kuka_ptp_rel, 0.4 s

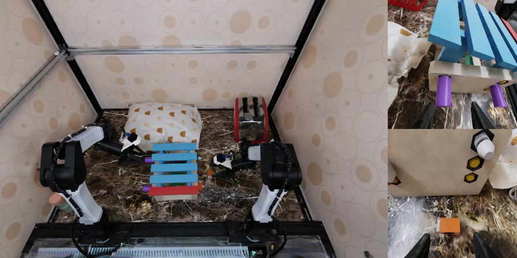R joints -2 103 46 -32 -59 -92, 267 -169 50, 3 86 -51, 100 -2 2, 55. L joints 4 105 71 -73 58 95, 286 179 146, -9 -86 -50, -98 -2 21, 45. Camera -151 -56 866, 64 -1 -76, -1 -100 0

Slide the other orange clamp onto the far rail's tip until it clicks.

R: PTP_REL {A1 -0.06, A2 -0.08, A3 -0.26, A4 0.28, A5 -0.06, A6 0.11}
R: GRIP(55.5)
L: PTP_REL {A1 0.01, A2 -0.28, A3 -0.38, A4 0.27, A5 0.06, A6 -0.49}
L: GRIP(44.2)
